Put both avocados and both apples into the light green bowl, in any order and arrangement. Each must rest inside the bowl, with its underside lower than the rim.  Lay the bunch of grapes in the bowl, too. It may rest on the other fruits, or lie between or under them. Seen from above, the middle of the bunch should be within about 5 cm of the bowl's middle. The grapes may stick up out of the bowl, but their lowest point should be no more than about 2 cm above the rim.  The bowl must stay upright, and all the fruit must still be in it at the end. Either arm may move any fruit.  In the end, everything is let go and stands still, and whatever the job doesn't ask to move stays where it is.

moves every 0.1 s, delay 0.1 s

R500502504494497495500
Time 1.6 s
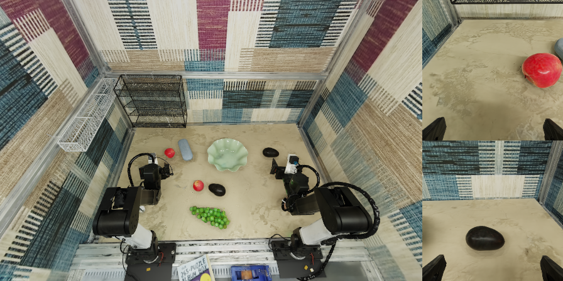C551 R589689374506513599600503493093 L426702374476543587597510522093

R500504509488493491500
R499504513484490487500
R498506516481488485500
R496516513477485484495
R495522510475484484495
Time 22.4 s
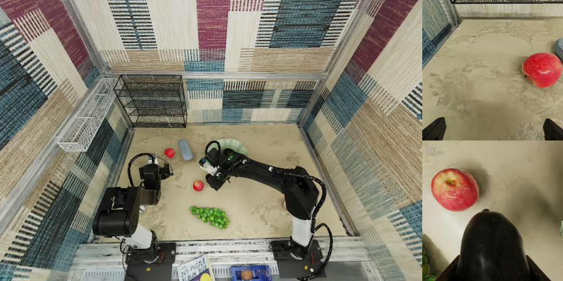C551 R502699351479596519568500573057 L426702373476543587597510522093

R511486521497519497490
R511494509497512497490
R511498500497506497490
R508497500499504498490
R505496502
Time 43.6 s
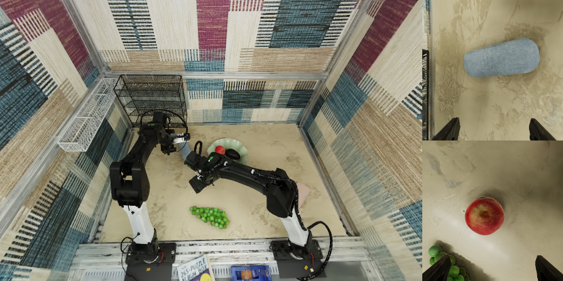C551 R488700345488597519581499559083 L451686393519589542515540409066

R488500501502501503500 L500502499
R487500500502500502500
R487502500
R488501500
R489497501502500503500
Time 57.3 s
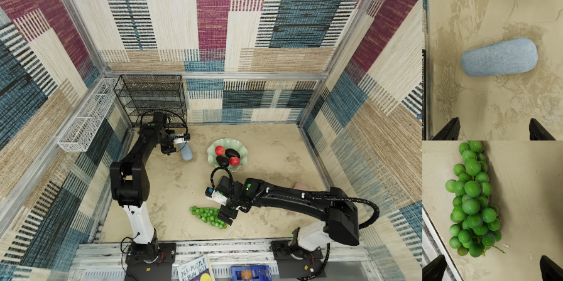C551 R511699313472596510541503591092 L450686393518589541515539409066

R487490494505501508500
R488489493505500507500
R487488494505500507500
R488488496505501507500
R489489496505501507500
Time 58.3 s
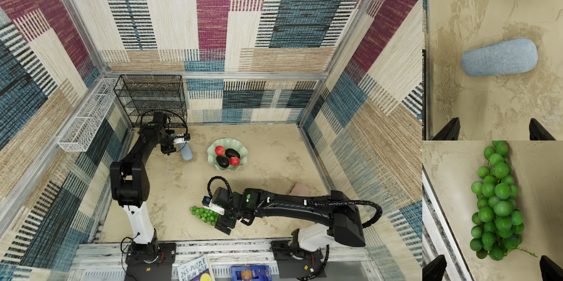C551 R508699307469594512538501593092 L450686393518589541515539409066

R492488504504502506500
R492489504503502506500
R492489503503502506500
R493490502503501506500
R495493502502501504500
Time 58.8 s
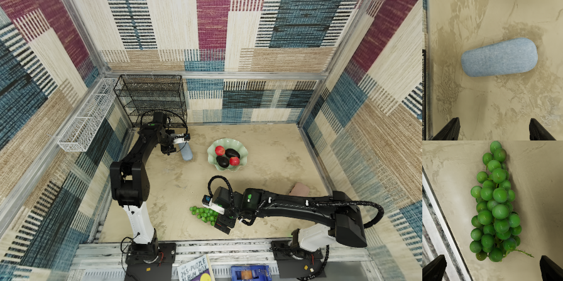C551 R507697308466593514539500592092 L450686393518589541515539409066

R497497501
hold
hold
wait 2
R494514503
R487526506
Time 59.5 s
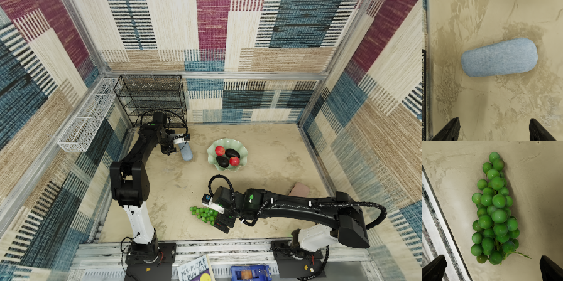C551 R506696308464592516540500592092 L450686393518589541515539409066

R482537508
R481542510
R479538511
R477535513
R481526511501499503500
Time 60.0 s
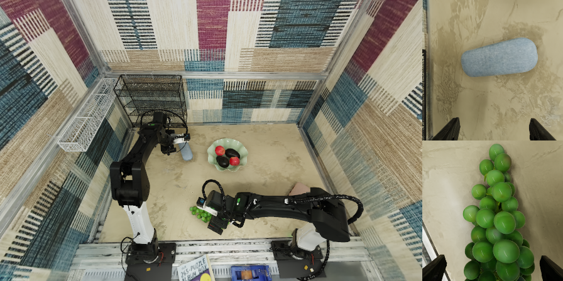C551 R499711310466593515540500592092 L450686393518589541515539409066

R487518508
R493508506
R496504505
R500504504
R502505503
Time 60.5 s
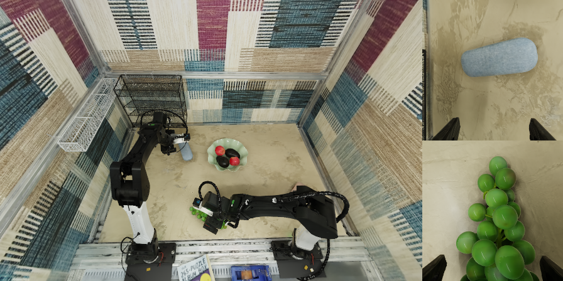C551 R496715311463592516539500592092 L450686393518589541515539409066

R503506503
R503506502
R502505500499499498460
R501502499499499499460
R500500499500500500465
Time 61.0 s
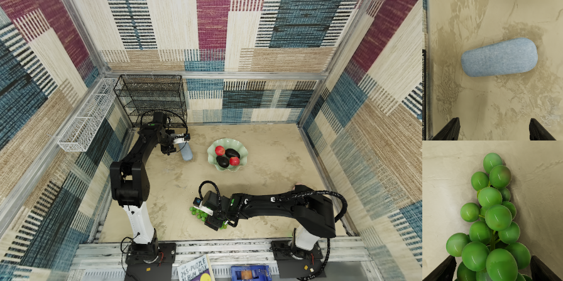C551 R496716313464592516540500592060 L450686393518589541515539409066

R501500498499500499479
R501500499500500499480
R501500499500500499481
R501500499500500499481
R501489499
R501477499
R501466502499503498490
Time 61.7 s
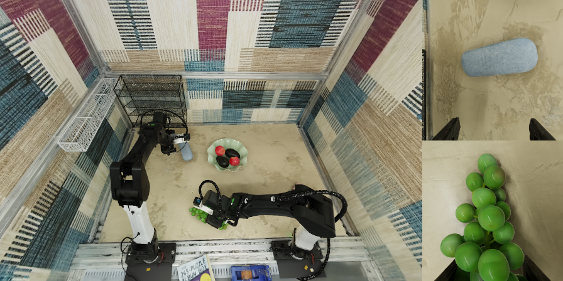C551 R497716313465593515539500592057 L450686393518589541515539409066

R499456505499507498490
R496449511500511499490
R496448516500514499490
R500453521500516498490
R503459524500518496490
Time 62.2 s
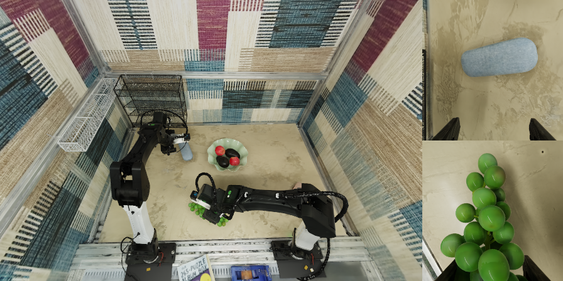C551 R495701315471594515547500588057 L450686393518589541515539409066

R505466528500519494490
R505473530500519492490
R507483521500514494490
R508489512500509496490
R508493505500505498490
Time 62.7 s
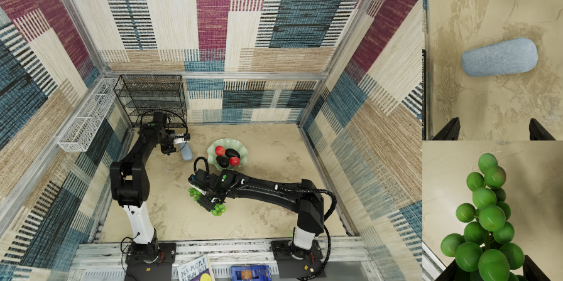C551 R495693324480596519561497579057 L450686393518589541515539409066

R503492505501504500490
R499491506502503502490
R497491506503503502490
R497491506502502502490
R497493505502502502490
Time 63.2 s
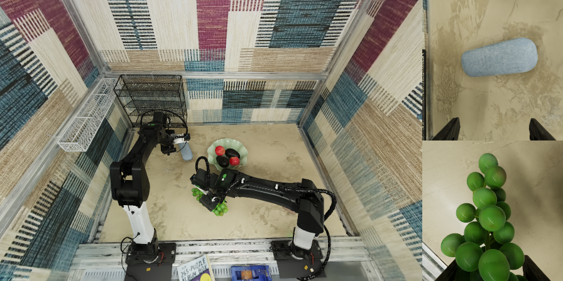C551 R496692324482596519563497578057 L450686393518589541515539409066

R499496503
hold
hold
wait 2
R505499512500504502490
R510498525500509503490
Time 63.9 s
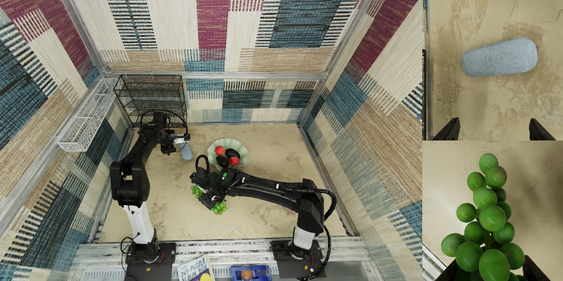C551 R496691325482596520564496576057 L450686393518589541515539409066

R514497535501513505490
R515496538501515506490
R514495535501514506490
R513495534501514507490
R513495534500514507490
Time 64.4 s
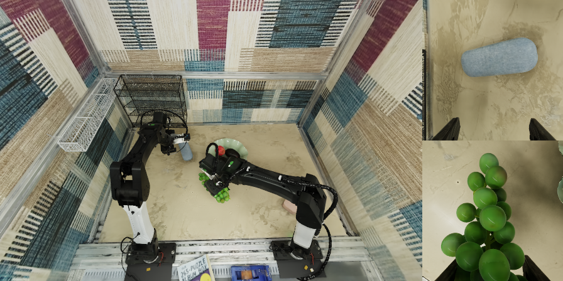C551 R503691341482595525579498561057 L450686393518589541515539409066

R512494534501514508490
R511494535500514509490
R508493535501514509490
R507493536501513510490
R505493537501513510490
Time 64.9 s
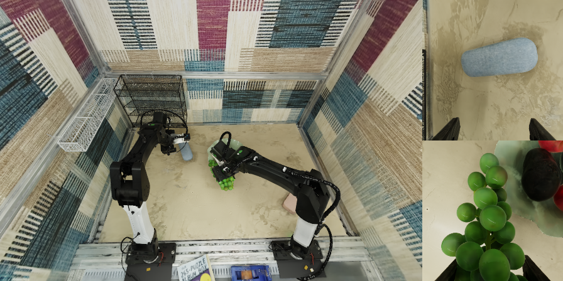C551 R511689356482594530590503543057 L450686393518589541515539409066

R504495538500513510490
R504497539500513510490
R504498539500513510490
R505499539500513510490
R504501540501513510490
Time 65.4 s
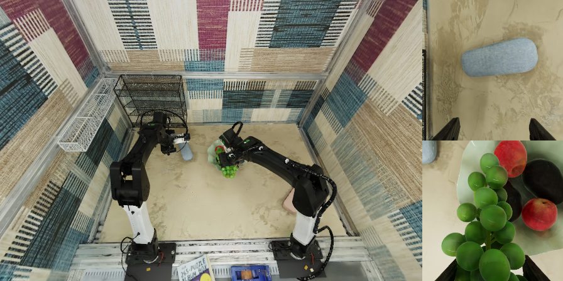C551 R518688372481592535597511524057 L450686393518589541515539409066

R503503540501513511490
R498503527501508509490
R495506524501507509490
R494508523501507509490
R493509524501507509490
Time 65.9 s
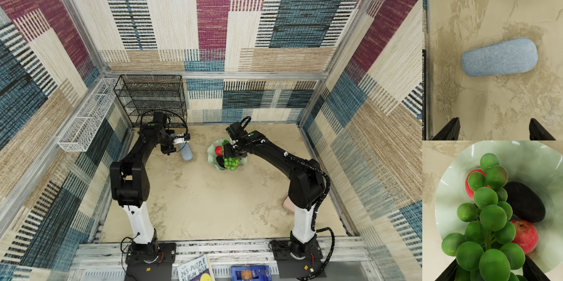C551 R522690383480591538598518509057 L450686393518589541515539409066

R492507519501505507490
R492507515502502506490
R490506511503500505490
R489508510503499504490
R490512508501499504490
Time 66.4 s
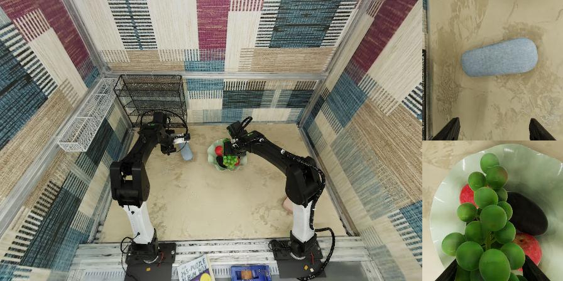C551 R522693388479589540598522503056 L450686393518589541515539409066

R492516506
R493517505
R494516504
R494516503
R494514502500499502528
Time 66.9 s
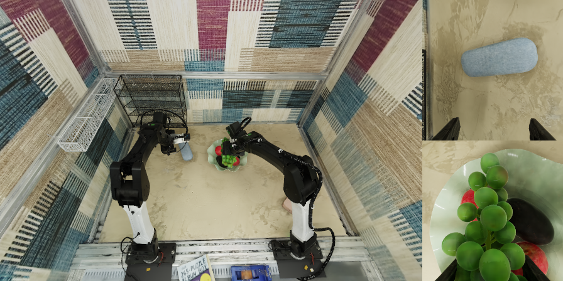C551 R521695390478589541597523503056 L450686393518589541515539409066

R495513501499499501528
R495512500499499501520
R496512499
R496512499
R496512498
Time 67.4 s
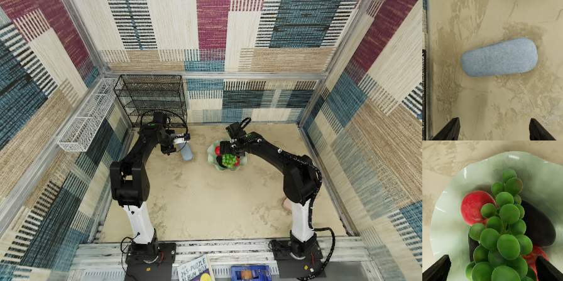C551 R520696391477588542597524503083 L450686393518589541515539409066

R497511498
R498509497
R499505498
hold
hold
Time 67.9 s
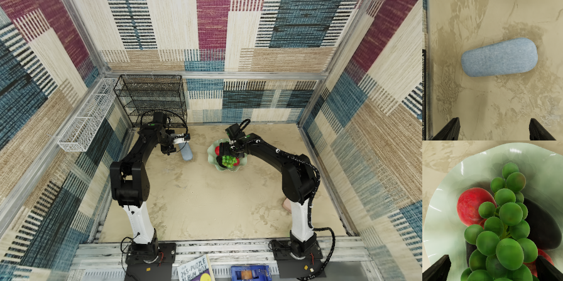C551 R520699390477589540597524503083 L450686393518589541515539409066

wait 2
R503489496
R505479492
R508469488
R509459485
R510449484
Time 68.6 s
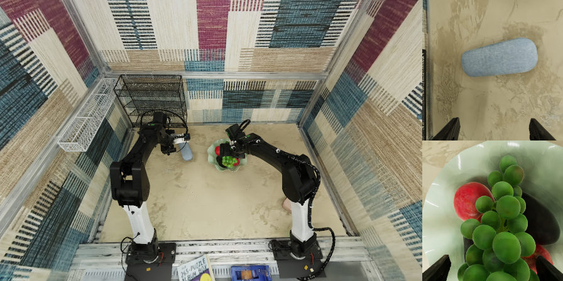C551 R522698388478590537597522503083 L450686393518589541515539409066

R510444483503500502500
R512446482503500502500
R512449480503500502500
R510461485
R506471490
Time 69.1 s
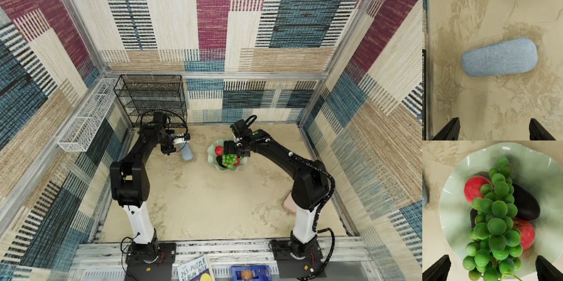C551 R525684382477589539597524503083 L450686393518589541515539409066

R504481495
R502486496
R502485497
R501485498
R501484499
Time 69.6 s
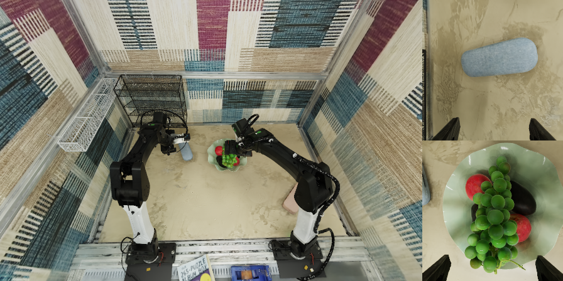C551 R526683381478590538597523503083 L450686393518589541515539409066

R500484500
R500487501
R500494501
hold
R500503500
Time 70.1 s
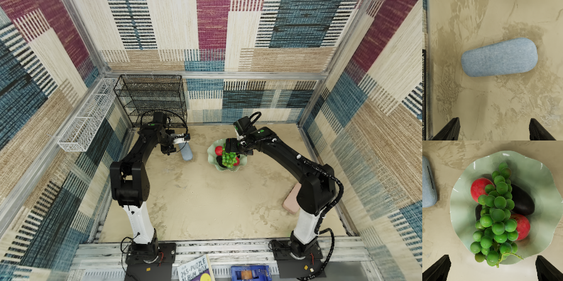C551 R526679381476588540597525504083 L450686393518589541515539409066

R500503500
R500503501
R500503501
R500503500
R500503500
R500503500
R500503500
R500503500
R500503500
R500503500
R500503500
R500503500
R500503500
R500503500
R500502500
R500502500
R500502500
R500502500
R500502500
R500502500
R500502500
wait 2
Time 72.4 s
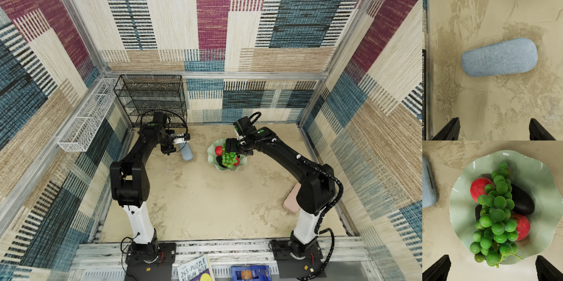C551 R526679381476588540597525504083 L450686393518589541515539409066

done
